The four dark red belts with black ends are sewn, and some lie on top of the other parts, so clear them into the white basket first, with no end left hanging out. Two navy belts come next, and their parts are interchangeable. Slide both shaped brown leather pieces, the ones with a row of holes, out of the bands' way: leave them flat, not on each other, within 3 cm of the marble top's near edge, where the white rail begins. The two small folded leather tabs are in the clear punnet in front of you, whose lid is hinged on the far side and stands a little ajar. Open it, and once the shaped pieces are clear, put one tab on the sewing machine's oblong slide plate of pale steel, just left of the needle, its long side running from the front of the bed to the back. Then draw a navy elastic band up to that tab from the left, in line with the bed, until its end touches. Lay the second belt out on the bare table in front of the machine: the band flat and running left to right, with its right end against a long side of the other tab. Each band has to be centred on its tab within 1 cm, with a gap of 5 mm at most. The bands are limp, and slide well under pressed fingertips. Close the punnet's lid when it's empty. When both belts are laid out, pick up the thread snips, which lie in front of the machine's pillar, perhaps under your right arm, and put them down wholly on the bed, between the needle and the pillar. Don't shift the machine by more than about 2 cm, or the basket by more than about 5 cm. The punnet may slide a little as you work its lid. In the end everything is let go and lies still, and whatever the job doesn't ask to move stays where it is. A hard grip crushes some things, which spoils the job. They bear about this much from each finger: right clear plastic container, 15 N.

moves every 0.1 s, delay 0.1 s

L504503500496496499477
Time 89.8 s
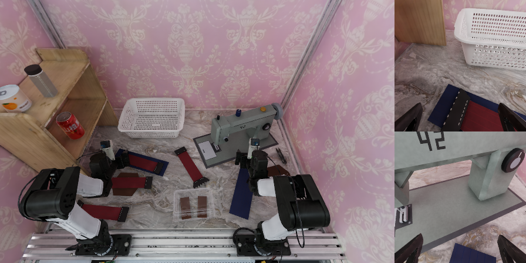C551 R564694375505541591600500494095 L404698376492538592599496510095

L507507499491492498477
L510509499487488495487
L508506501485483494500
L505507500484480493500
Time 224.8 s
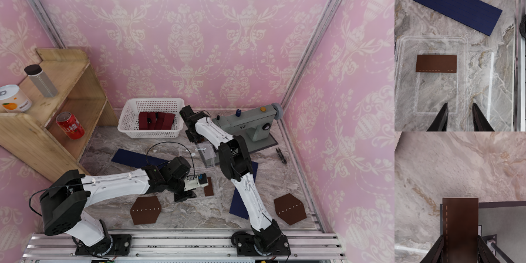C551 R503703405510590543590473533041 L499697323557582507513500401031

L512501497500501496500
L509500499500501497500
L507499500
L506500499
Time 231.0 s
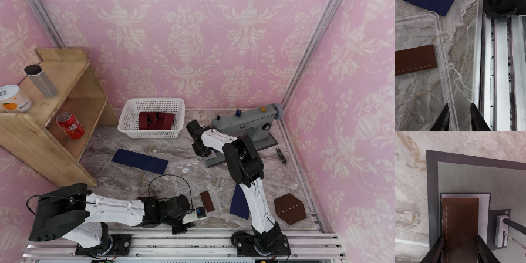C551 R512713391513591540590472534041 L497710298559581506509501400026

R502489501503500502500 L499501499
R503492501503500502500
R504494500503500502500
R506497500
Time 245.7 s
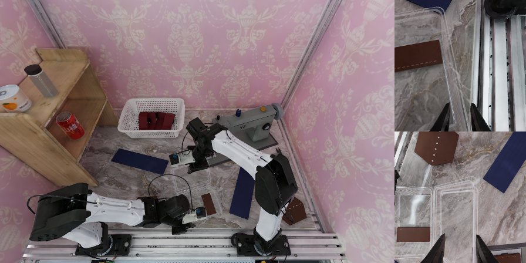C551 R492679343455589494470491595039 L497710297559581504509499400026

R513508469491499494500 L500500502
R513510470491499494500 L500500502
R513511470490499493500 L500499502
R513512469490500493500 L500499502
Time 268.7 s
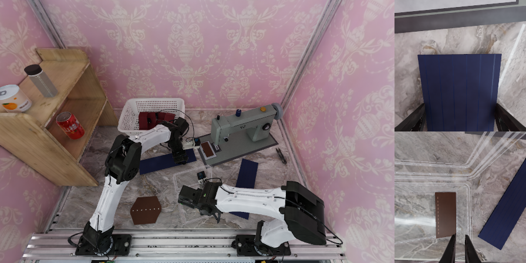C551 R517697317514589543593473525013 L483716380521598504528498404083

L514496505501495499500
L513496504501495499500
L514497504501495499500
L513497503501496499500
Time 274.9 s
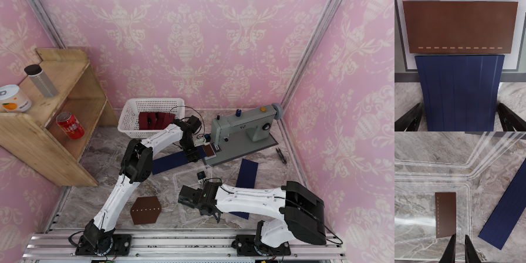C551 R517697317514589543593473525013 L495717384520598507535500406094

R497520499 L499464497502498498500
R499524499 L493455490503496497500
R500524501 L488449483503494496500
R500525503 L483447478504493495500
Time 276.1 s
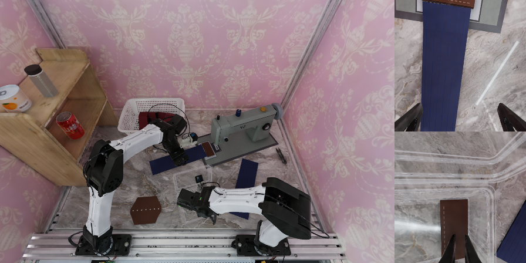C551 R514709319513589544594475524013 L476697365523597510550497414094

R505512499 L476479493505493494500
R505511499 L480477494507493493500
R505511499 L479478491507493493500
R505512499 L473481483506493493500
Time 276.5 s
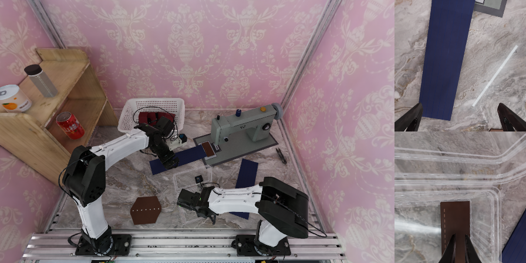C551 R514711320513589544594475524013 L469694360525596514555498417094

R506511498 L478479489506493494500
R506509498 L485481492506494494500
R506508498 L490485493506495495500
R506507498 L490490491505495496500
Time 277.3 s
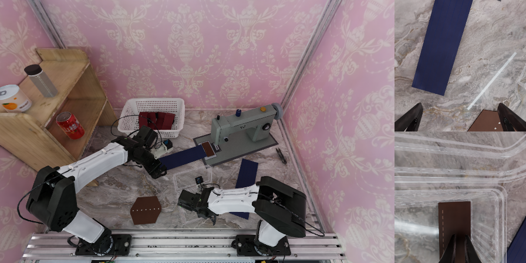C551 R515713320513589543594474524013 L458690351529593521563498422094

R502503499 L495490499504496498500
R502503499 L494490499504496498500
R502503499 L494490499504496498500
R502502499 L495491502504497498500
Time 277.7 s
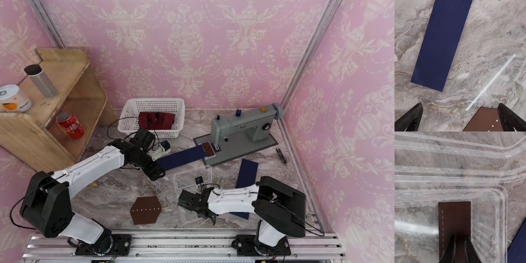C551 R515713320514589543593474524013 L457689348529593522565498424094

R502502499 L497491504504498499500
R502502499 L498492506504498499500
R502502499 L499492506504499499500
R502502499 L499492506504499499500
R502502499 L499492506503499499500
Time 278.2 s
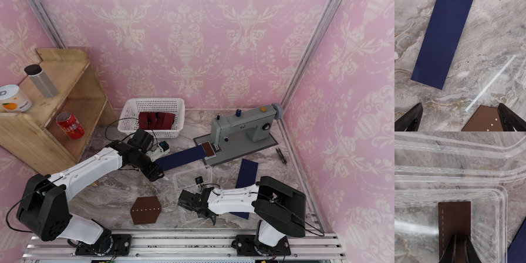C551 R515713320514589543593474524013 L456689348530593523566498424094

R502502499 L499493505503499499500
R502502499 L499494504
R502502499 L500495503
R502502499 L500497503
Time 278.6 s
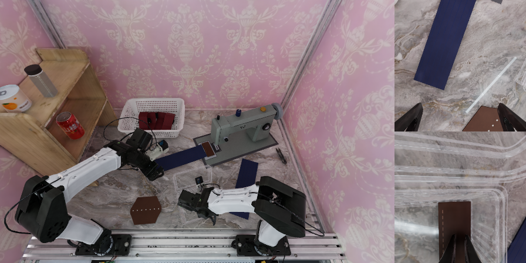C551 R515713320514589543593474524013 L456688349530592525566499425094

R502502499 L501498502
R502502499 L501498502
R502502499 L501498502
R502502499 L501498501
R502502499 L501498501
R502502499
R502502499
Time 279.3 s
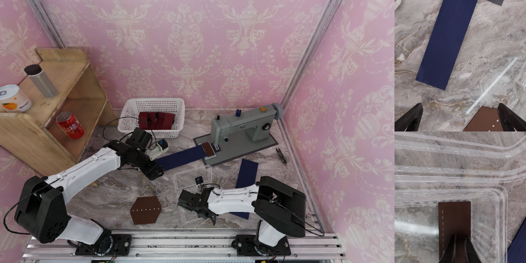C551 R515713320514589543593474524013 L456687349530592526566500425094

R502502499
R502502499
R502502499
R499501499500500500524
R495500500500500499524
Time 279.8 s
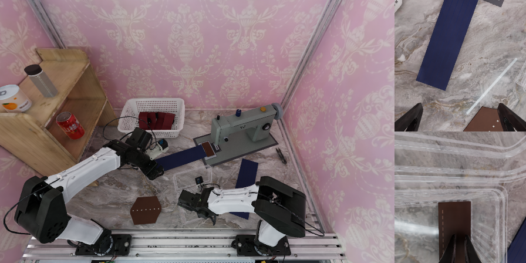C551 R516712320516588545593471524029 L456687349530592526566500425094

R490501500499500501513
R486503499497500502500
R488503498497500503500
R485503499498500504500
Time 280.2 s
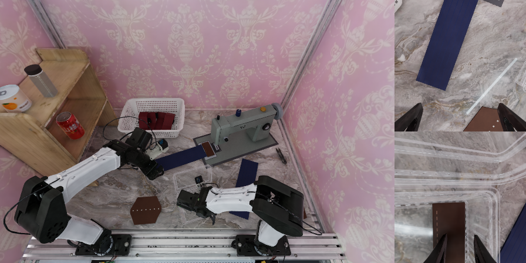C551 R516712321518588545592469524035 L456687349530592526566500425094

R482503500498500505500
R482503500498500505500
R481504500498500505500
R479504500498500506500
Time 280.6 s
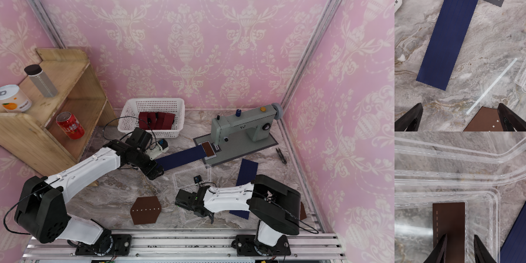C551 R515712321520587545591467524035 L456687349530592526566500425094

R480503500498500506500
R481504499498500507500
R482504498498500508500
R483504498498500508500
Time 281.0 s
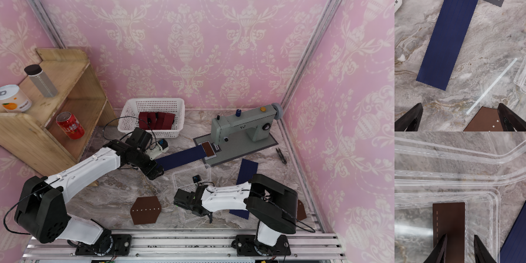C551 R514712322521587545591466524035 L456687349530592526566500425094

R483504498498501508500
R483504498498501508500
R483504498498500508500
R483504498498500508500
R483504498498500508500
R483504498498500508500
R483504498498500508500
R483504498498501508500
R483504498498501508500
R482503498498500508517
R482501498498500508517
R483503497498501507511
R487504496497501505500
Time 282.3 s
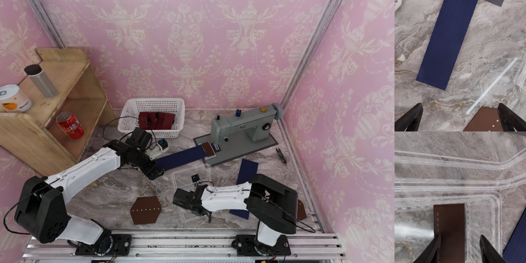C551 R513711322519587546592468524051 L456687349530592526566500425094

R488504496497501505500
R488504496497501505500
R488504496497501505500
R488504496497501505500
R488504496497501505500
R488504495497501505500
R488504495497501505500
R488504495497501505500
R488504496497501506500
R488504496497501506500
R488504495497501506500
R488504495497501506500
R488504495497501506500
R489497494497501506500
R489490493497501506500
R489482489495500513500
R488475486493500520500
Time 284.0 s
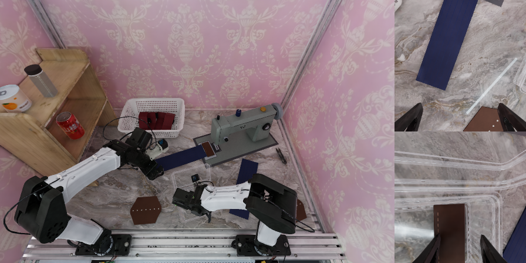C551 R512711322518588544592469524052 L456687349530592526566500425094

R489469485492500526500
R490468486493500528500
R490478491495499521500
R490486494497499513500
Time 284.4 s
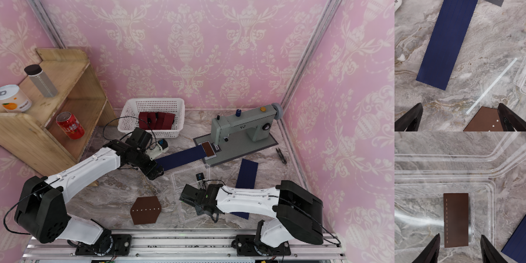C551 R512704317497592538597493525052 L456687349530592526566500425094

R490492497498498507500
R491493499500499505500
R492492500500499505500
R493492501501500504500
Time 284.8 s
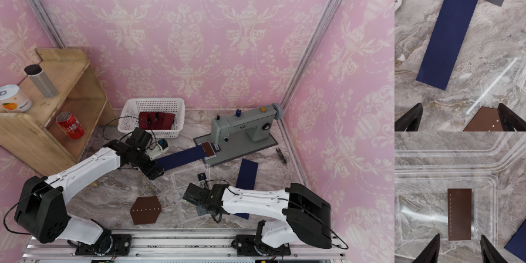C551 R511704316495593536597495526052 L456687349530592526566500425094

R493492501501500504500
R494492501501500504500
R494493501501500503500
R495494502
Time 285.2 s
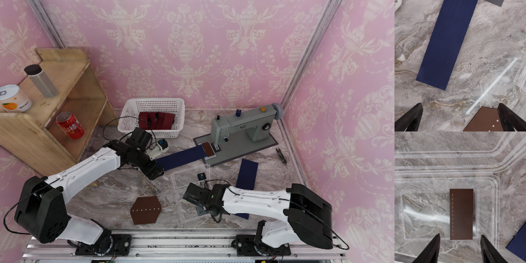C551 R511703316493593536597498526052 L456687349530592526566500425094

R496496502
R498498501
hold
hold
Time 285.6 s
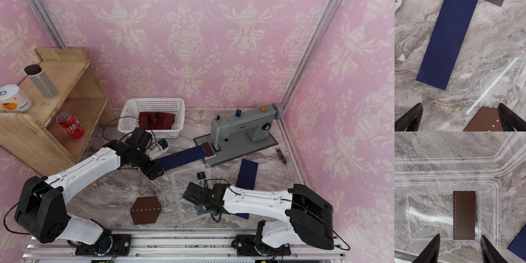C551 R509702317491593537597499526052 L456687349530592526566500425094

hold
R502506502
R502513503
R502520504
R504527504
R504528503
R502520502
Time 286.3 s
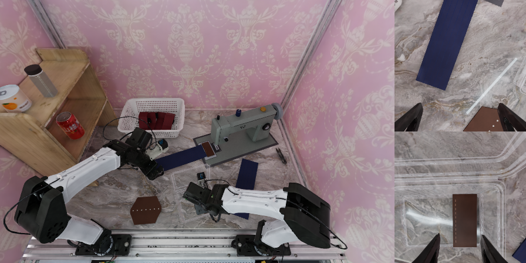C551 R510707318492593537597499525052 L456687349530592526566500425094

R501516501
R502515501
R504518500
R505518500
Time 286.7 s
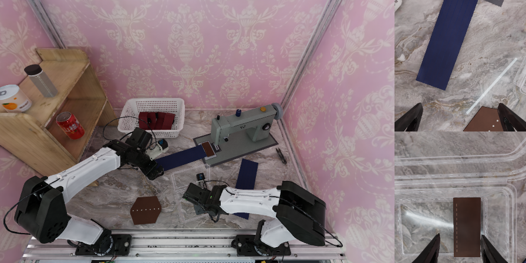C551 R508710319490592537597500525052 L456687349530592526566500425094

R505518500
R505517500
R505515500
R505512499
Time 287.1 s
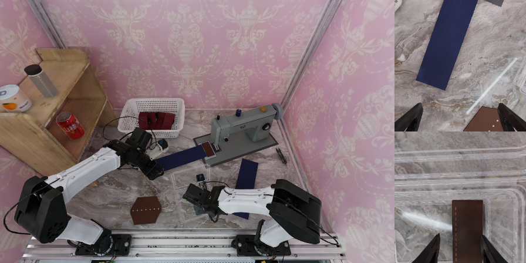C551 R508712320490592538597500525052 L456687349530592526566500425094

R505510498
R506509497
R507509497499499497500
R507508497499499497500
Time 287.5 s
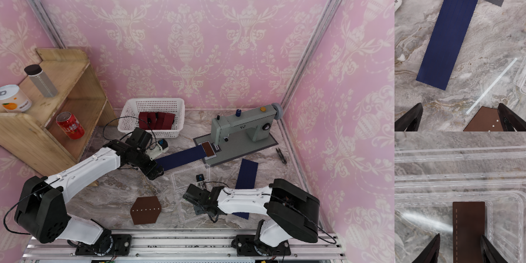C551 R508713320490592537597500525052 L456687349530592526566500425094

R505505498
R505505498
R505505498
R505505498
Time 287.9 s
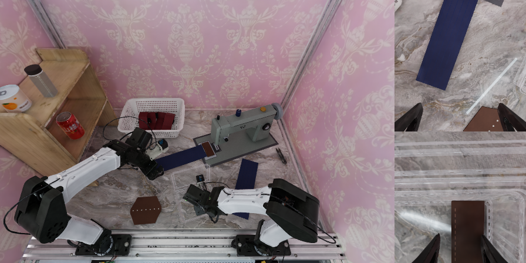C551 R508713320490592538597500526052 L456687349530592526566500425094

R505505498
R505505498
R505505498
R505505498
R505505498
R505505498
R505500497
R505495497
R506494497
R506494498
R506494498
R504494499
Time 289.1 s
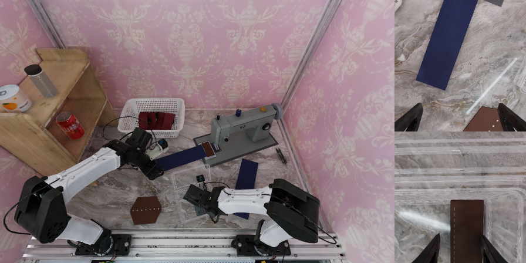C551 R509713319491593537596498526052 L456687349530592526566500425094

R502494499
R500494500
R500493500
R499494500
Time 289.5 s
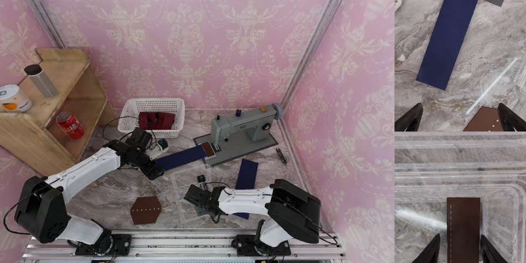C551 R510713319492593537597498526052 L456687349530592526566500425094

R499496501
R499498501
hold
R498499501
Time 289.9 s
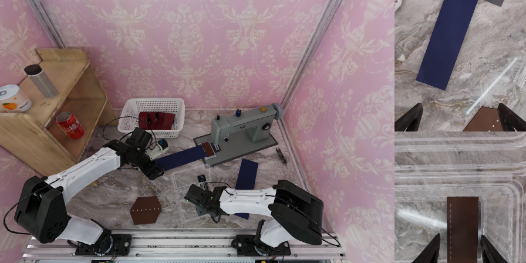C551 R510712319492593537597498526052 L456687349530592526566500425094

R498499501
R498499501
R498499501
R498499501
R498499501
R498499501
R498499501
R499500501
R499501500
R500503500
R500505500
R501506500
R501508500
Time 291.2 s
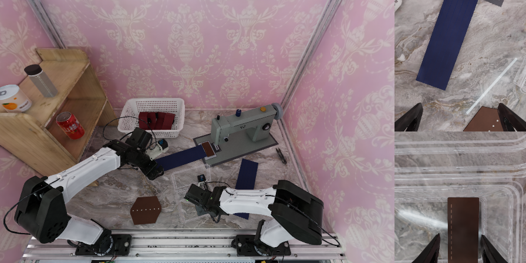C551 R510712319491592537597499526052 L456687349530592526566500425094

R501509500
R502510500
R503509499
R504508498
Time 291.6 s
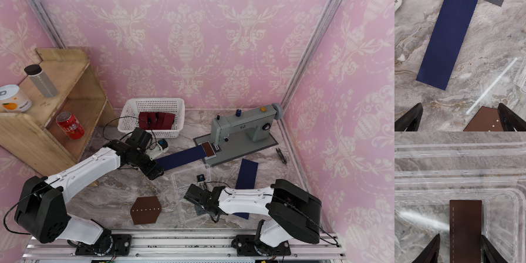C551 R509713320491592537597499526052 L456687349530592526566500425094

R505508498
R506508497
R506508497
R505507497
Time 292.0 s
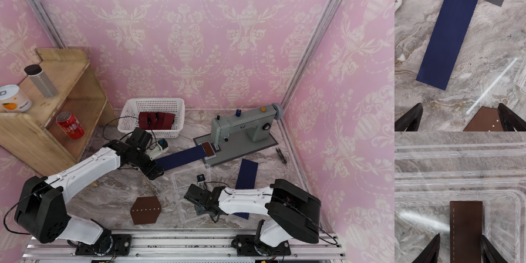C551 R510714320491592537597499526052 L456687349530592526566500425094

R502504499
hold
hold
hold
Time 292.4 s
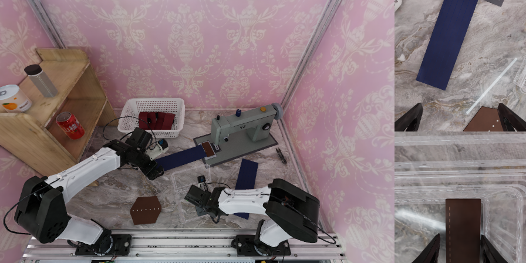C551 R510715319492593537597499526052 L456687349530592526566500425094

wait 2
R501500499500499500495
R501500499500499500495
R501500500500500500493
R499499500500500501493
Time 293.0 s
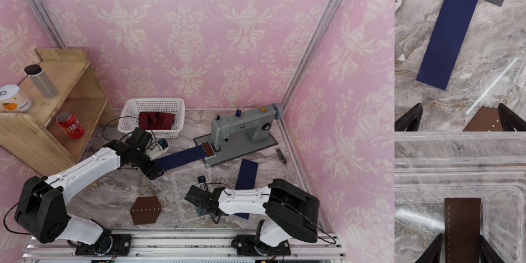C551 R510715319492593537596498526046 L456687349530592526566500425094

R500499500500500500493
R500499500500500500493
R500499500500500500493
R500499500500500500495
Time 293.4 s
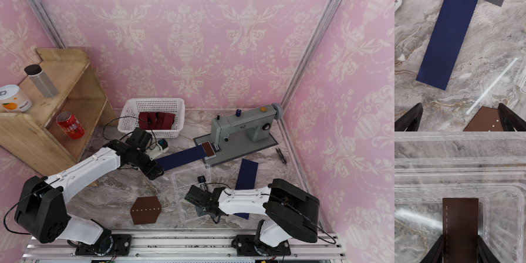C551 R510715319492593537597498526040 L456687349530592526566500425094

R500499500500500500495
R500499500500500500506
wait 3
R499498501
R499499501
R498498501
R498498501
R498498501
R498498501
R498498501
R498498501
R498499501
hold
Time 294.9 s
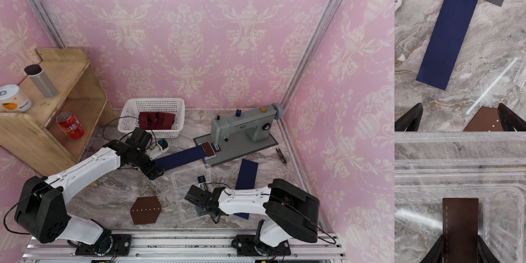C551 R510715319491593537596499526040 L456687349530592526566500425094

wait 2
R500491499
R501482498
R501471496
R503467494
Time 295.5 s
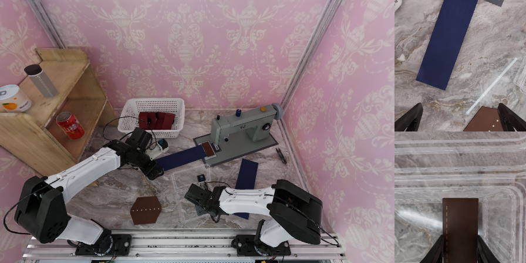C551 R509710320490592537597500526040 L456687349530592526566500425094

R506467493
R509469491498501497500
R514470486499501496500
R518471482499501496500
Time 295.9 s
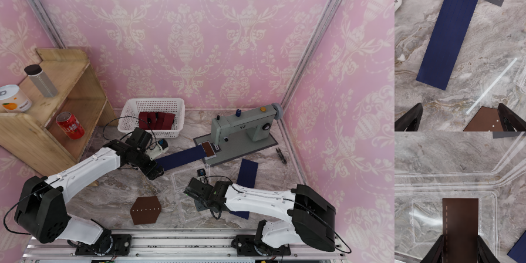C551 R509697319488592538596502526040 L456687349530592526566500425094

R530476489499502496500
R540482500499504496500
R545487506499504496500
R547494510498504495500
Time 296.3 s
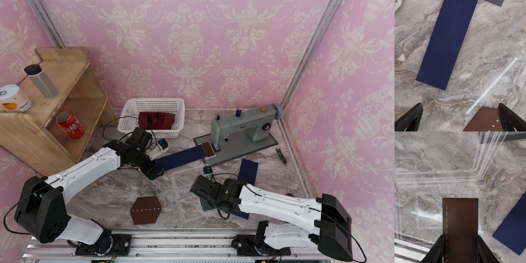C551 R518688319488591540597503523040 L456687349530592526566500425094

R546501509497502494500
R547507509496501493500
R533510503496498494500
R530512504496498494500
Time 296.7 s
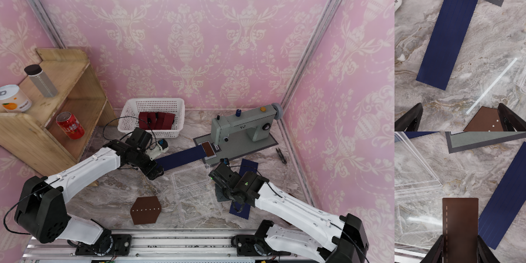C551 R532685324493591540599501514040 L456687349530592526566500425094

R530514507496498495500
R538515513496501495500
R527512508497499496500
R523512509498498497500
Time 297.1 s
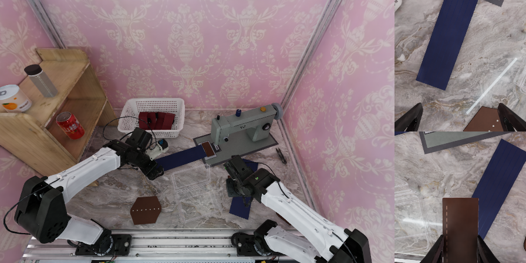C551 R544687328499592538599497510040 L456687349530592526566500425094

R524515511498498497500
R534517516499502497500
R523514512
R521515512499498498500
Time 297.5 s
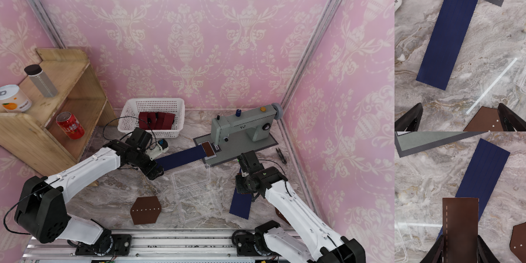C551 R554689331504593537600495503040 L456687349530592526566500425094

R524516514499497498500
R534518517499500498500
R523515512
R520514513500496500500
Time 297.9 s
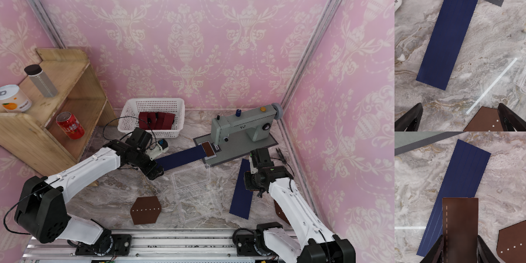C551 R565692335508593536600492499040 L456687349530592526566500425094

R523515514500496501500
R533518515499498502500
R523515511
R520514512501495502500
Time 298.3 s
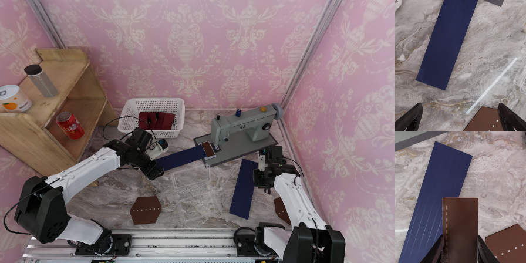C551 R575696338509594534600492496040 L456687349530592526566500425094

R523513514502495502500
R532515516501497503500
R523512513501497502500
R522508517503495502500
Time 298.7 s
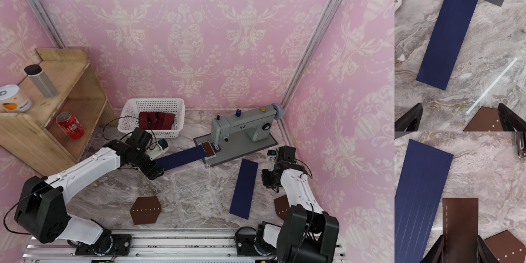C551 R585700340507594532600494495040 L456687349530592526566500425094

R526506520505495502500
R535509521504496503500
R525508517504496502500
R522510517504495503500
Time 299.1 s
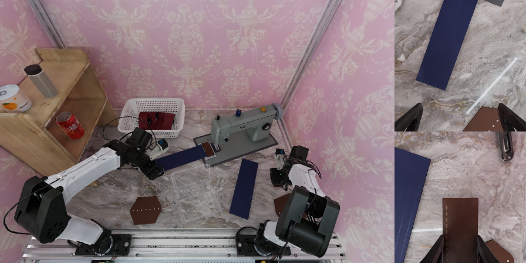C551 R595703343506594533600495494040 L456687349530592526566500425094

R522511516504495503500
R525514517503496504500
R521512514503497503500
R509514512504496503500
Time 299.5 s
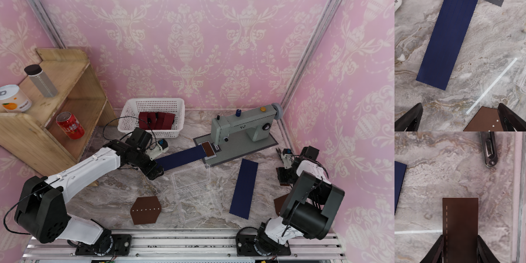C551 R603706346504594534600497496040 L456687349530592526566500425094

R501516509504497503500
R498518507503497503500
R496520504502498503500
R495520501500498503500
